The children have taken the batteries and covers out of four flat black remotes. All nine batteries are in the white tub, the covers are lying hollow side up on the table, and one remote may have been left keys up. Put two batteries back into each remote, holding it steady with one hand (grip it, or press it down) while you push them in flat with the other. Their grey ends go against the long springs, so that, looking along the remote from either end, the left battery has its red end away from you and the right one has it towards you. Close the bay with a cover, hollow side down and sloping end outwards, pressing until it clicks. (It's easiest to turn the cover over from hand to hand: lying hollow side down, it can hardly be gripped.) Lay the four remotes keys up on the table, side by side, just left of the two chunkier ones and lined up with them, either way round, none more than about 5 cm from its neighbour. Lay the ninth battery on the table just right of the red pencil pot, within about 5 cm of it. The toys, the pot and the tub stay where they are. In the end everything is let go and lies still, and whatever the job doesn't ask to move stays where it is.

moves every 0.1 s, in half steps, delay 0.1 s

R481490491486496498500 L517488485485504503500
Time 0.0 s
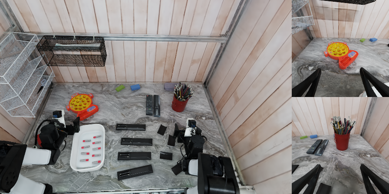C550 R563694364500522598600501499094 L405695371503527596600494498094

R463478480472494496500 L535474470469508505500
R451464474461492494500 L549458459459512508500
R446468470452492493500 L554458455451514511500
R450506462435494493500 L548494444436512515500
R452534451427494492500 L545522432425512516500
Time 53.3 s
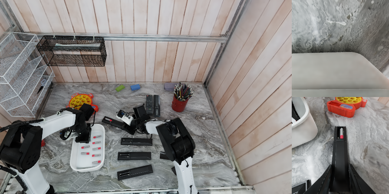C550 R476718373429564529537498593040 L429718348500600499488501599026

hold
hold
hold
hold
hold
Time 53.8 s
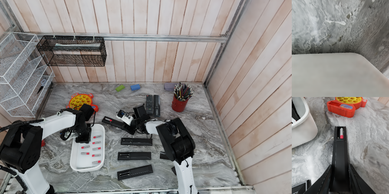C550 R476718373429564529537498593040 L429718348500600500489500599026

L500500497500500500473
L499500498500500500473
L500500500500500500490
L500498500500500500492
L500498500500500500491
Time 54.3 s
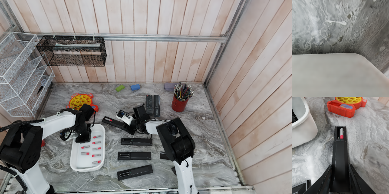C550 R476718373429564529537498593040 L429718348501600499489501599009

L500498500500500500491
L500478500
L500456500
L500442500
L502430503
L502410503503506498491
L500396500504512495491
L500384497502516493491
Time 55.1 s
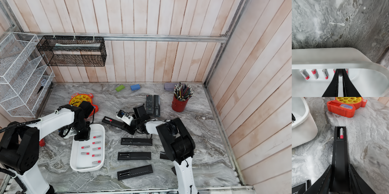C550 R476718373429564529537498593040 L429709349501600498491502600009

L498406494501512494491
L506410501498514494491
L513412508498518494491
L519406519497520492491
L531442532497522492491
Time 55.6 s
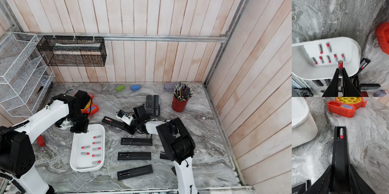C550 R476718373429564529537498593040 L431693352505600501499499600009

L541480539492522493491
L550504548491524494491
L542504536494518495491
L547498540498520494491
L551496542500520493491
